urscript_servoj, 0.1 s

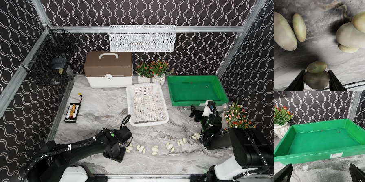R joints -1 91 15 63 4 6, 378 -322 109, 97 -8 -21, -10 -99 -8, 100. L joints -47 75 36 -49 1 -29, 124 167 24, 0 -2 -100, -32 -95 2, 42. Camera -124 56 884, 63 0 -78, 0 -100 0
servoj([-0.0102, 1.5802, 0.2643, 1.1044, 0.0747, 0.0988]) # right
rq_move(0) # right
servoj([-0.8285, 1.3091, 0.6226, -0.8569, 0.0131, -0.5019]) # left
rq_move(148) # left

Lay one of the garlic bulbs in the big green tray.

servoj([0.0309, 1.3737, 0.2932, 0.8210, 0.0766, 0.1438]) # right
rq_move(18) # right
servoj([-0.8271, 1.3113, 0.6273, -0.8608, -0.0120, -0.4997]) # left
rq_move(106) # left
